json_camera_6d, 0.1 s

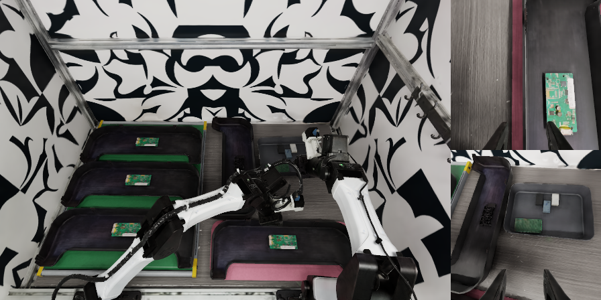R 249 44 846, -18 -6 98, 98 -7 18, 37. L 179 231 873, 53 56 64, -1 76 -65, 37. Camera 911, 1 -61 -79
{"right": {"position": [0.249, 0.044, 0.846], "rotation": [-0.055, -0.996, -0.074, 0.982, -0.067, 0.175], "gripper": 0.037}, "left": {"position": [0.179, 0.231, 0.873], "rotation": [0.850, -0.336, -0.406, -0.013, 0.757, -0.654], "gripper": 0.037}}

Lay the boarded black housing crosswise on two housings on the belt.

{"right": {"position": [0.249, 0.044, 0.846], "rotation": [-0.055, -0.996, -0.073, 0.982, -0.067, 0.174], "gripper": 0.036}, "left": {"position": [0.186, 0.240, 0.889], "rotation": [0.846, -0.338, -0.413, -0.012, 0.761, -0.648], "gripper": 0.036}}
